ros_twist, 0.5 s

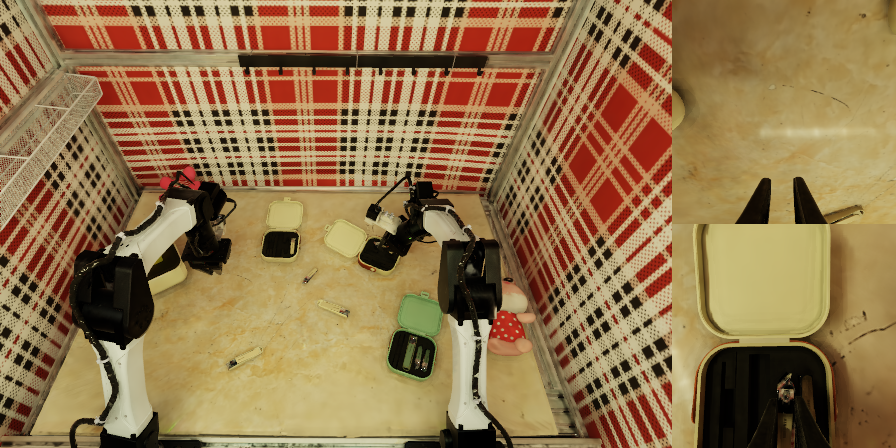R 515 -198 38, 23 50 -83, 89 -45 -2, 11. L 394 236 90, -1 1 -100, -3 -100 -1, 15. Camera -121 -60 883, 64 0 -76, 0 -100 1

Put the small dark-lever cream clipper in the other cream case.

right_twist: {linear: {x: -0.001, y: 0.000, z: -0.022}, angular: {x: 0.00, y: 0.00, z: 0.00}}
right_gripper: {position: 0.000}
left_twist: {linear: {x: 0.000, y: 0.000, z: 0.000}, angular: {x: 0.00, y: 0.00, z: 0.00}}
left_gripper: {position: 0.014}
